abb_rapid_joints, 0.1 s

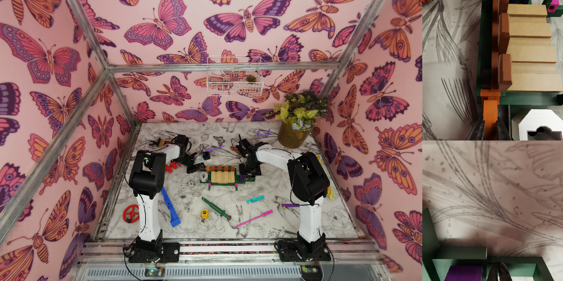R joints 29 117 82 -54 0 28, 328 -116 21, 0 3 -100, 1 -100 -3, 0. L joints -11 121 78 -38 44 75, 377 108 36, -1 -70 -71, -100 1 1, 13. Camera -120 61 885, 63 1 -78, -1 -100 -2
T_ROB_R: MoveAbsJ [29.3,117.3,81.7,-53.6,-0.4,28.4], vmax, fine, tool0;
T_ROB_R: g_MoveTo 0.0;
T_ROB_L: MoveAbsJ [-11.4,120.9,78.1,-37.8,44.1,75.2], vmax, fine, tool0;
T_ROB_L: g_MoveTo 13.2;

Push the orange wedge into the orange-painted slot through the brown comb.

T_ROB_R: MoveAbsJ [29.1,119.3,80.4,-54.8,1.0,28.9], vmax, fine, tool0;
T_ROB_L: MoveAbsJ [-11.7,120.8,78.0,-37.5,44.0,74.9], vmax, fine, tool0;
T_ROB_L: g_MoveTo 24.6;
